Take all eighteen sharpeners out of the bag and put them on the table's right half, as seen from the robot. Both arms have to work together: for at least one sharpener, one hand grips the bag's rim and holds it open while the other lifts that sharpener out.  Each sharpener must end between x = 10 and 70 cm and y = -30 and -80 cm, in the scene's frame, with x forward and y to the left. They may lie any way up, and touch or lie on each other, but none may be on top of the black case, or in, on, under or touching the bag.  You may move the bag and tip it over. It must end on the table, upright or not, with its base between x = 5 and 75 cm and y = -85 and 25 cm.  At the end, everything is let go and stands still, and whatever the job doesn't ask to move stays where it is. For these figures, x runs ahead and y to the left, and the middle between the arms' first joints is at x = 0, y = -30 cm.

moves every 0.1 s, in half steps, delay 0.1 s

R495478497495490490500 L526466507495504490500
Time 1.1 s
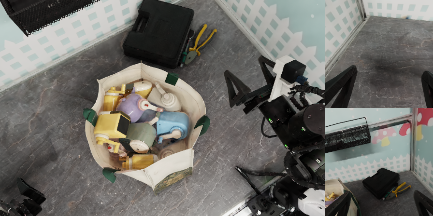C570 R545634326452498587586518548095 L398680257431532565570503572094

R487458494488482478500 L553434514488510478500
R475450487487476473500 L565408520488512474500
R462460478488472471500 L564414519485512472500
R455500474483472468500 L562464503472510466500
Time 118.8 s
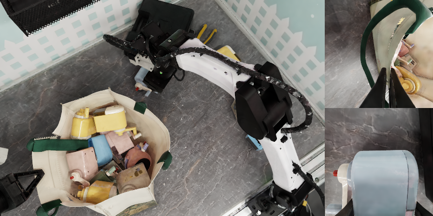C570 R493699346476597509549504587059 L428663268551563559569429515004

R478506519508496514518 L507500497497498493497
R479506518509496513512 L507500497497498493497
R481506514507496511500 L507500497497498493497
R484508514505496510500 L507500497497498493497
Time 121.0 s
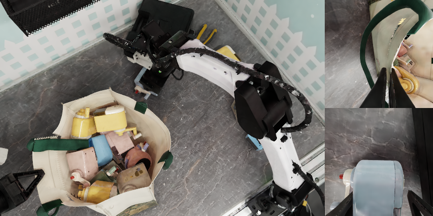C570 R491698348471595512547504588077 L429662268552562559567428517004

R525342476479524511500
R529330454470534514500
R533332433465538514500
R532346404461538513500
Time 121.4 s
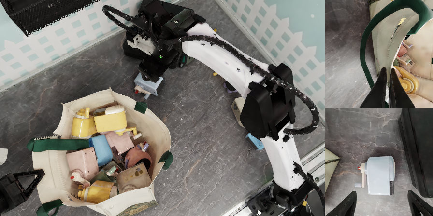C570 R491679348467594508556513582077 L429662268552562559567428517004

R529360386458538511500
R524372373458538511518
R515376368461538513518
R507382358462536511509
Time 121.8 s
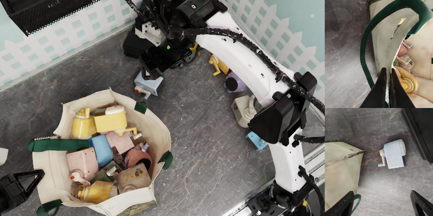C570 R495658333462593497570531564094 L429662268552562559567428517004

R504386356462536511500
R502410369463534510500
R502428385465532506500
R501440394468528506500
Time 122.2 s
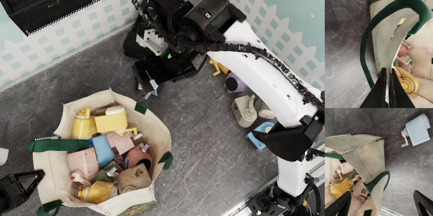C570 R493644314456589489577543547094 L429663268552562559567428517004

R505460425476520501500
R500470422474518500500
R495472419472518499500
R488468403471518501500
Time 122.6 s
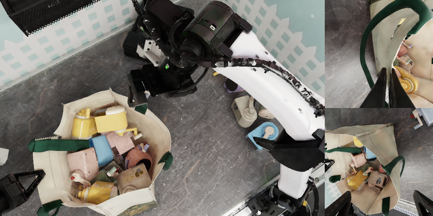C570 R491641305455588483581548535094 L429663268552562559567428517004

R495468421478514501500
R493474422477514499500
R487482423473514497500
R481488414470514495500
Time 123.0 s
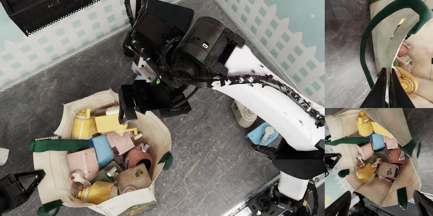C570 R487639292456586475584550523094 L429663268552562559567428517004

R472500406465510492500
R467512410463510488500
R468518428465510488500
R461536435463510484500
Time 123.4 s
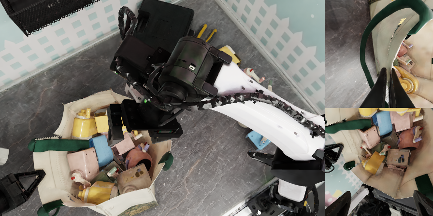C570 R483639280458583464586549513094 L429663268552562559567428517004

R456540439460508484500
R461532449467506489500
R459536453465504488500
R460532458466504490500
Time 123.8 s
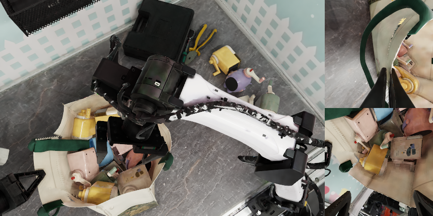C570 R477647271465579450591541501094 L429663268552562559567428517004

R464530460468504491500
R475520468477502495500
R479514473481502497500
R483512475482500495500
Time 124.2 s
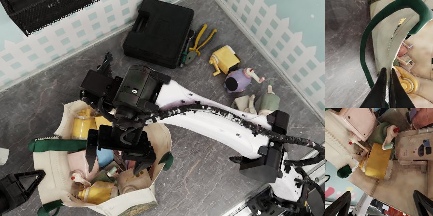C570 R472652267467574442593537494094 L429663268552562559567428517004

R483520478482500495500
R485522479483500494500
R488516478484498495500
R489512479486498496500
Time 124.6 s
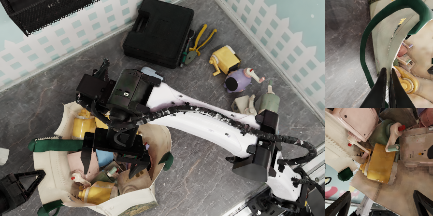C570 R469655266468571437594534491094 L429663268552562559567428517004

R491512480486498496500
R494510480486498496500
R494506480488500497500
R496502483492498497500
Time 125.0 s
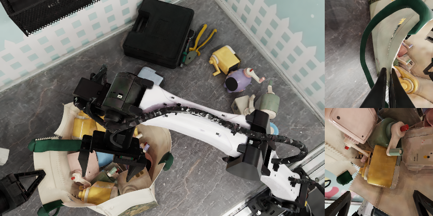C570 R467658265470568434594532490094 L429663268552562559567428517003

R498500485494498498500
R499498487
R503500488
R503498488
